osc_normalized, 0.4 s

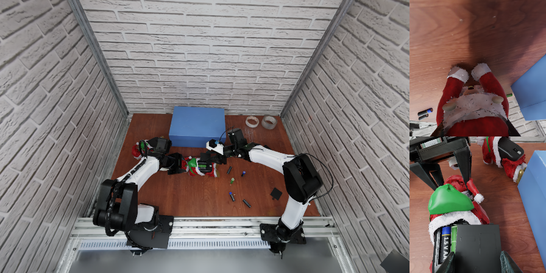R 313 62 135, -1 86 -51, 100 3 3, 46. L 267 188 91, 30 -54 -79, 95 15 26, 48. Camera -135 83 886, 61 1 -79, 7 -100 4

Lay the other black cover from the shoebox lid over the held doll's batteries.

[-0.102, 0.020, -0.086, 0.017, -0.008, 0.053, 0.10, 0.000, 0.000, 0.000, 0.000, 0.000, 0.000, 0.20]
